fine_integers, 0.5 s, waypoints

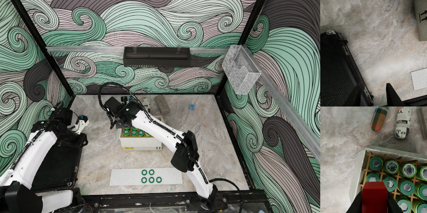R 337 81 215, 52 14 -85, 18 -98 -5, 29. L 252 304 160, 25 -8 -96, -26 -96 1, 34. Camera -117 -58 865, 65 -4 -76, -3 -100 2
33676,8069,21531,-29154,-2495,-8327,2922,25230,30399,15962,30452,-4060,4079,3373

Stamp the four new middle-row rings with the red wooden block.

34058,-11077,22949,-28040,-4280,-9872,1812,25232,30398,15988,30462,-4061,4065,3414
